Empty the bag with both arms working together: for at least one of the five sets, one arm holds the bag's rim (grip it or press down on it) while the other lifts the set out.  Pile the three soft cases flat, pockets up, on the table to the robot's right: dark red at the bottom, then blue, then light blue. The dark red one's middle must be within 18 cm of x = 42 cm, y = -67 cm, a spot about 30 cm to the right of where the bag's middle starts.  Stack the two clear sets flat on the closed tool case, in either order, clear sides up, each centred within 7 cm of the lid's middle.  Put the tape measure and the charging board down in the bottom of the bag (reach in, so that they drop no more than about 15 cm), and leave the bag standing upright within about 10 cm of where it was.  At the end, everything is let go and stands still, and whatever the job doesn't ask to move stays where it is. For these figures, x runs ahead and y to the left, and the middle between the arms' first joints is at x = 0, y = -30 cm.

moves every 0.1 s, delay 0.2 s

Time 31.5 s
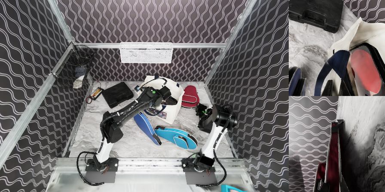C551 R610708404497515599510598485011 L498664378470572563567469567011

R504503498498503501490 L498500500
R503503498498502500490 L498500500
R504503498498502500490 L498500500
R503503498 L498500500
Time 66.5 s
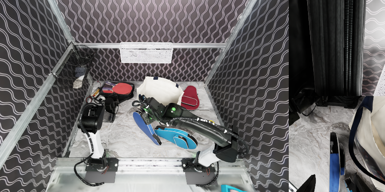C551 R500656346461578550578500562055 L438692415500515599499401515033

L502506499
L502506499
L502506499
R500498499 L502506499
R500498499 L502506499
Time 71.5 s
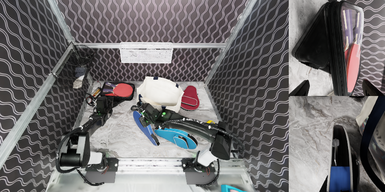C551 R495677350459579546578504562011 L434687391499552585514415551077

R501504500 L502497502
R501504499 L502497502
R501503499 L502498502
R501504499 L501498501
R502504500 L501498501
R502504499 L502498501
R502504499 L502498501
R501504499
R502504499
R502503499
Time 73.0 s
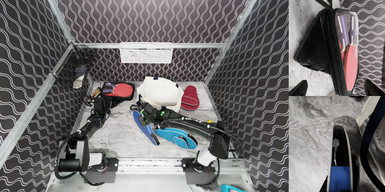C551 R494676351461580545578503562011 L429683387497548588524415547083

R506426486514501498490 L465544488486521538500
R512423493513502506490 L464547499486524536505
R516421501511502513490 L464548506487528535500
R522419507510501520490 L466543516491532532500
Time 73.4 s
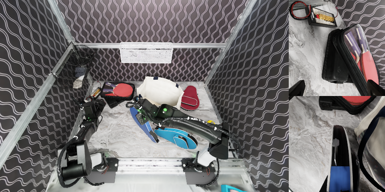C551 R491657347458575551577499564011 L414687382491551586556431547090

R526408509511499526490 L466532527496535531500
R528399509513497530490 L468519541503538530500
R527394508515495532490 L470514547506539529500
R529396507518494531490 L474509551509537528500
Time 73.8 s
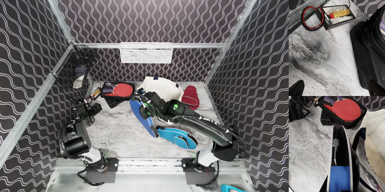C551 R495641350450566557578505563011 L400703386496560580582456537092

R532401507520493529490 L478506551511535527500
R539406508524493525490 L485503548511531524500
R544409509527493522490 L488503544511527521500
R549419512531493515490 L492503539510523518500
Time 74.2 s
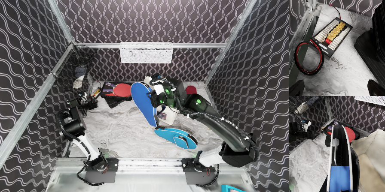C551 R504618357436544563575516564011 L388705404507555583597478505092

R552430513533494509490 L494505535508520517500
R553446517534496501490 L495506533507518515500
R554457519535497496490 L496506533507516514500
R555471523535500489490 L501511519503512509500
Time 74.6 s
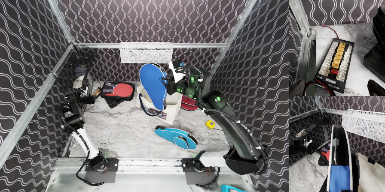C551 R521601368433521571574511566011 L382702419515546587599500484092

R555484525533502484490 L506516506499508504500
R550491523531502481490 L509519496496506500500
R547491521531502480490 L508519496496504498500
R545494521530502479490 L507518496496504497500
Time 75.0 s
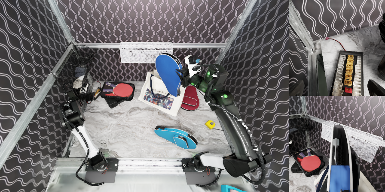C551 R542600382440510580579488561011 L379700426517542589596513476092

R544500522528503478490 L507518496496503497500
R542505522526503476490 L506517497496503497500
R541507522525503475490 L504512498497502498500
R540511521524503474490 L502506498
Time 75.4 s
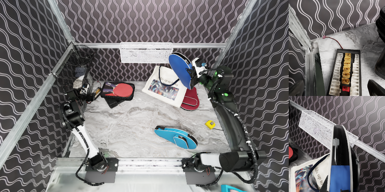C551 R560608395448506585578462550011 L380702426519543588596512473092

R539514520523504474490
R535519519522504473490 L500497501
R533524519521504473490 L499497501
R530528517520503472490 L499497501
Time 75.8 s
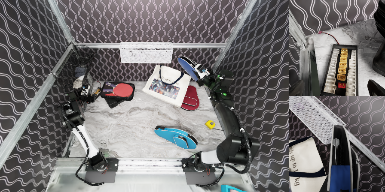C551 R576621405456506589570440539011 L381705425522545587595510471092

R528529516519503472490 L499498501
R523530513518502472490
R519532512517501472490
R515535509516501473490
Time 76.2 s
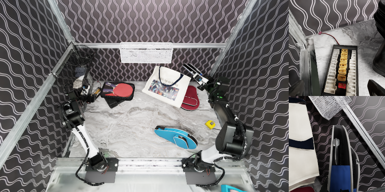C551 R588641413462509592555423530011 L381705425522545587595510471092

R513538507515501473490
R509540504514500473490
R506556501508500474490
R502578497500500476490
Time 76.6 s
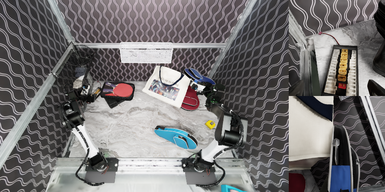C551 R594656417467506594536409519011 L381705425522545587595510471092

R497600494492500478490
R488621489483497480490
R479640485475494481490
R473642483471491486490
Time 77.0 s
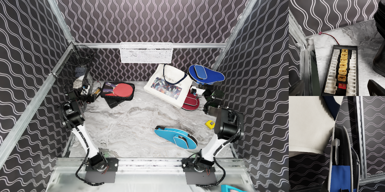C551 R601658418476489597513401492011 L381705425522545587595510471092

R473613485479490490490
R484549494497493492490
R492515502506495494490
R493510501504496497490
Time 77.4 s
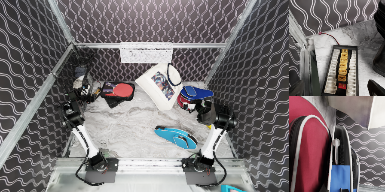C551 R596704412473521594501403522011 L381705425522545587595510471092

R493506501501497499490
R494504501499497500490
R494505501498498501490
R494505500497498501490
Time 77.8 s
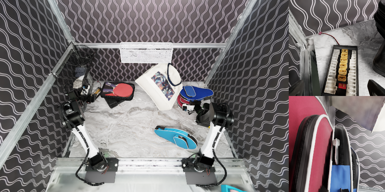C551 R596706413473516595497401516011 L381705425522545587595510471092

R494505500497498501490
R494505500497498501490
R494505500497498501490
R495505500497498501490
R495505499497498501490
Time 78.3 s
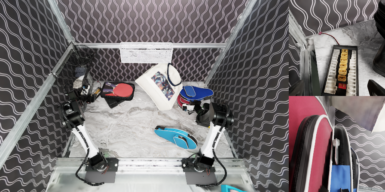C551 R596706413472516595496401516011 L381705425522545587595510471092

R496505499497498501490
R496505499498498501490
R497505498
R497505498
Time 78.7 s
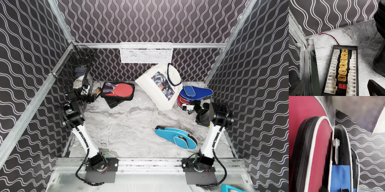C551 R595706413472516595496401516011 L381705425522545587595510471092

R497505498
R496497493 L502500490
R494490488 L505500481499499501500
R492491478 L509501471
R490491470 L511495468499499502500
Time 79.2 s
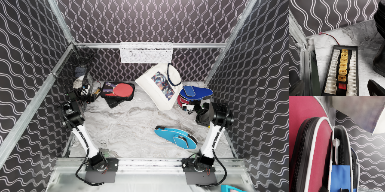C551 R595706413471517594496401516011 L382705425522545587595510471092

R493496474 L508487469501499503500
R496501479 L506484470502499504500
R499501488 L507487467502499503500
R501500492 L510491465501500503500
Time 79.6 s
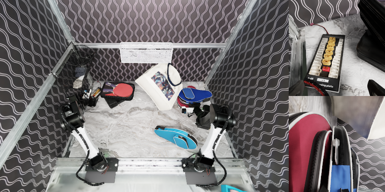C551 R592705406470519593496402518011 L387707415522548585595508471092

R502499495496501502537 L514493463501501502500
R501499494491501504537 L517492463502503501500
R501496493487502506526 L522490463503504500500
R501493493485502507500 L525489463503506500500
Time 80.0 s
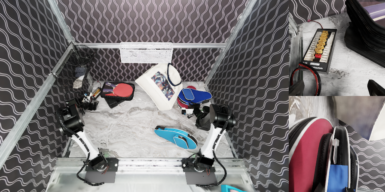C551 R591707404469521593497402521033 L390706405521549585595509471092

R499492486482502508500 L530486465504508498500
R497492480479502510500 L533485467505510497500
R492488468481502509500 L537484470506512495500
R488485459483502508500 L540485472505514493500
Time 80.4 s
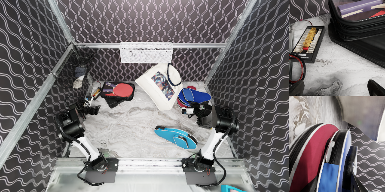C551 R590707401467535588502407537047 L398704394525547584594508468092

R486468455489501507500 L543483476505516491500
R488453458492500506500 L546481480504517489500
R489444458493499506500 L549481482502518487500
R487444455491499507500 L553482483500520484500
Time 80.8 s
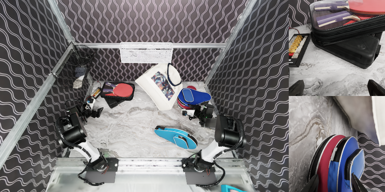C551 R585702389464547580508416553047 L407699388536541584591506458092

R484450451485500510506 L554483484497520482500
R482454448482502512506 L553484484495520481500
R478459444477504514505 L552482486493519481500
R475463440474505515500 L550479488492519482500
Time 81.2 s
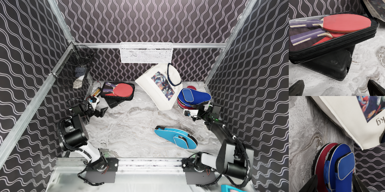C551 R580684376460552576511421560051 L421693386555533577582498443092

R474466438471507516500 L549477490492517485500
R475467436470510516500 L548478489491516487500
R477470433468512515500 L548481487490515490500
R479471432468514514500 L547482487489513493500
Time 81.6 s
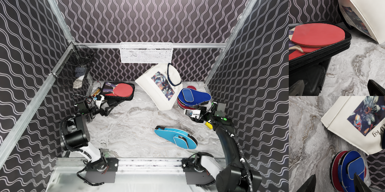C551 R571671360453562563520439576054 L436688385571528564569485430092

R483473431467516512500 L532488489491509495500
R484474430467517511500 L517493490493505496500
R487481432465518508500 L506499492494502497500
R490487434463518506500 L502500492495501497500
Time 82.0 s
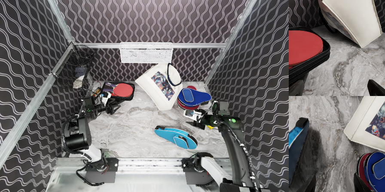C551 R563661341447572545532468589054 L449683384580528553559478422092

R497494454473516503500 L502499493496501497500
R504498474484513500500 L501498494497501497500
R507500491493510499500 L501497495498501498500
R506498499499507499500 L501497496
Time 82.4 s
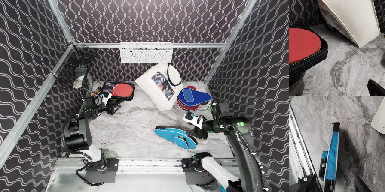C551 R558656322446581525542500591054 L450683383581529551558475422092

R505495503503505499500 L500497497
R505494505505505499500 L500499499
R504494505506503499500 L499500500
R502495504505502500500
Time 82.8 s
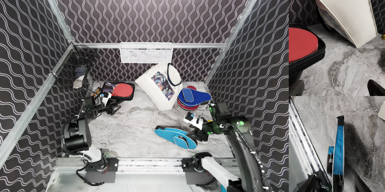C551 R559657320448583521546507589054 L450682382582528550557473422092

R501496505504501500500
R500498504
R500498503
hold
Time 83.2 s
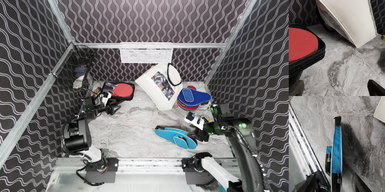C551 R559656321449583524548504588054 L450682382582528550557473422092

hold
hold
hold
R498515500
